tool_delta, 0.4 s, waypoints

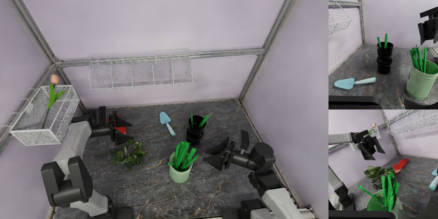R 168 635 287, -91 6 40, 39 41 83, 53. L -173 636 413, 95 18 26, 27 -2 -96, 74. Camera 858, -1 75 66, 100 2 0

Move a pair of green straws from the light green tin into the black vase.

R483509510497501501501 L500500500500500500499
